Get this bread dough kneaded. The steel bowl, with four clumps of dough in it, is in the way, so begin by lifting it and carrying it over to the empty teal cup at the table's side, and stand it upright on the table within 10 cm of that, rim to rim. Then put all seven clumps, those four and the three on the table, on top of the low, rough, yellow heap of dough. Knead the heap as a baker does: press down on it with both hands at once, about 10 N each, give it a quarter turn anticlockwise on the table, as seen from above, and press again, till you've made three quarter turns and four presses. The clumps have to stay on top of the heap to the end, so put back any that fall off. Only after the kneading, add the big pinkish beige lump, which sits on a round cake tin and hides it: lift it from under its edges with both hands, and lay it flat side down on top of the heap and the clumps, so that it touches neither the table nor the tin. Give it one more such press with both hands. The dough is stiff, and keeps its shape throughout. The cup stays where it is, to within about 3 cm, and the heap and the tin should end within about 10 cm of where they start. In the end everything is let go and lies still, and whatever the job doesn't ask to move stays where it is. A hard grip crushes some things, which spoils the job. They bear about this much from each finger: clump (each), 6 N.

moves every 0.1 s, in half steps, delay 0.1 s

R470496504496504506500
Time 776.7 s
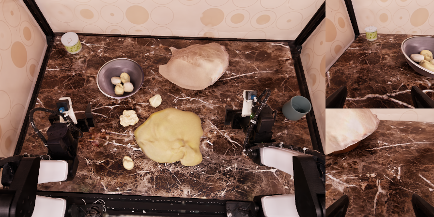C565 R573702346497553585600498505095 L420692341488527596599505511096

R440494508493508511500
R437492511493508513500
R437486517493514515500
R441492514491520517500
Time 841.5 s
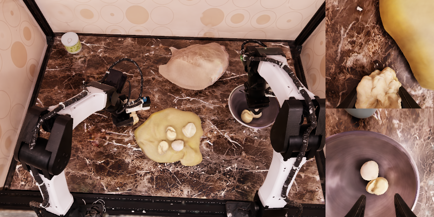C565 R585696341528594482498482402044 L467714339527596507523501403057

R521514519498508502500
R521512517498508502500
R515508513498506502500
R508510505
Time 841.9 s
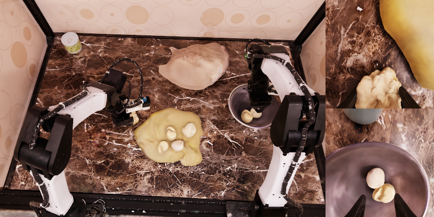C565 R589698344527594480493482402044 L467714339527596507523500403057

R504514502
R502518502
R502522502
R502522502
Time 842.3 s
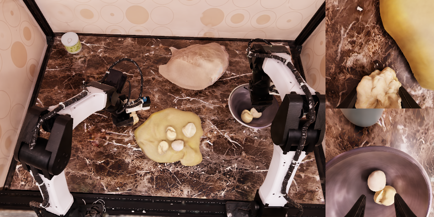C565 R590699344527594480492481402044 L467714339527596507523500403057

R500518502
R500514502
R500512502
R500512502
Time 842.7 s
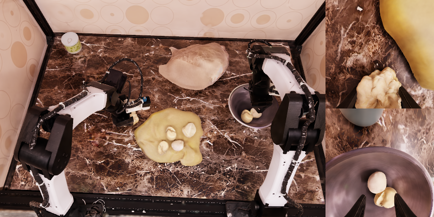C565 R590700344527594480492481402044 L467714339527596507523500403057

R500510502
R498510502
R498508500
R498504500
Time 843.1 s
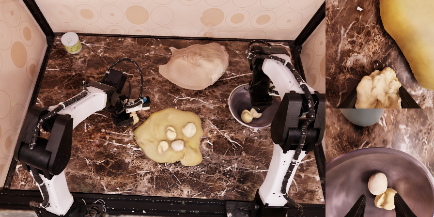C565 R590701344527594480492481402044 L467714339527596507523500403057

hold
hold
hold
R504518496 L496472500
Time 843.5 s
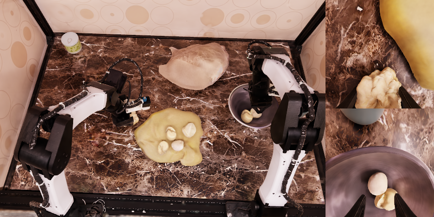C565 R590701344526594479493481402044 L467714339527596507523500403057

R510534493 L494448498
R510532493 L494448500
R508522501 L494434500
R505516508 L492426501506502500500
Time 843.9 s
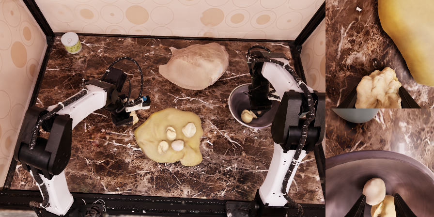C565 R591706342526594478492479403044 L466712339526596504523498403057

R502516506 L492418503508502497500
R502514504 L492420507510502497500
R502512502 L492430505508502497500
R502512500 L492440501508502497500
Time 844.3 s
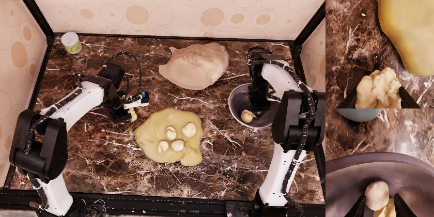C565 R592708343526594479493481402044 L466706339526596505524498403057

R504514498 L494452500506502498500
R504516498 L496458502508502497500
R504518498 L498460506508502497500
R504520498 L501462508510504497500
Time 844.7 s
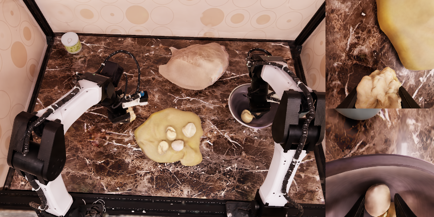C565 R592710343526594479493481402044 L465703338526597503524497403057

R502516500 L501462508510504497500
R502510502 L501464508510502497500
R502504502 L501468508510502497500
L500478506508502497500
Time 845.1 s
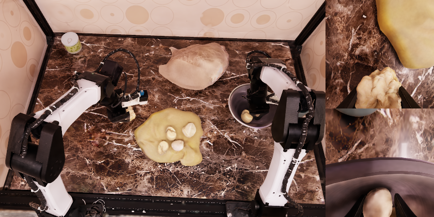C565 R592712342526594479493480402044 L465701338526596505523499403057

L500492504
R502500500500502500492
R502498500500502500492
R502498500500502500495 L500504500
